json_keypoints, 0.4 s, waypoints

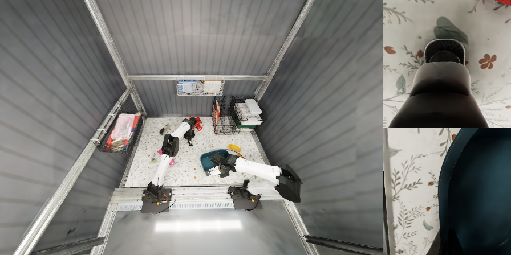R 134 -142 56, 13 4 -99, 96 23 13, 3. L 461 82 15, 10 2 -100, 22 -98 0, 36. Camera -114 66 882, 63 -1 -78, -2 -100 0
{"right": {"points": [118.3, -146.5, 175.0, 122.7, -144.7, 54.6, 144.9, -139.3, 57.7]}, "left": {"points": [449.1, 79.0, 134.2, 466.7, 54.4, 14.7, 454.3, 109.5, 14.8]}}

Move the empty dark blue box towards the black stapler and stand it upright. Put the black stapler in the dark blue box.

{"right": {"points": [150.8, -112.4, 202.5, 156.5, -111.3, 82.2, 176.3, -106.6, 85.0]}, "left": {"points": [444.8, 80.3, 150.3, 458.6, 61.5, 30.3, 448.3, 106.9, 31.0]}}
